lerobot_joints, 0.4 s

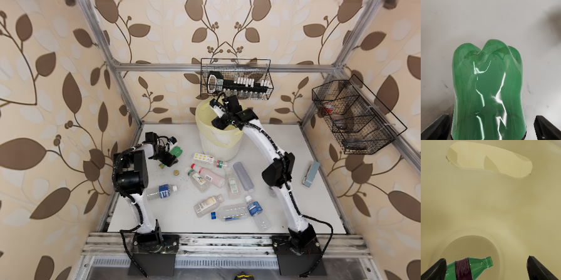R joints 31 143 154 -53 1 -19, 549 24 233, 65 38 -66, 66 -71 24, 78. L joints 9 114 71 -25 25 43, 437 299 32, 39 -36 -84, -64 -77 3, 83. Camera -126 65 883, 63 0 -77, 1 -100 0
{"right_j1.pos": 31.1, "right_j2.pos": 142.9, "right_j3.pos": 154.1, "right_j4.pos": -52.8, "right_j5.pos": 1.2, "right_j6.pos": -18.5, "right_grip.pos": 83, "left_j1.pos": 8.9, "left_j2.pos": 114.1, "left_j3.pos": 70.9, "left_j4.pos": -25.0, "left_j5.pos": 24.9, "left_j6.pos": 43.4, "left_grip.pos": 89}

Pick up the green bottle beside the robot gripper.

{"right_j1.pos": 31.1, "right_j2.pos": 142.9, "right_j3.pos": 153.6, "right_j4.pos": -52.5, "right_j5.pos": 1.3, "right_j6.pos": -18.5, "right_grip.pos": 83, "left_j1.pos": 8.9, "left_j2.pos": 114.3, "left_j3.pos": 70.5, "left_j4.pos": -23.5, "left_j5.pos": 23.8, "left_j6.pos": 42.0, "left_grip.pos": 75}
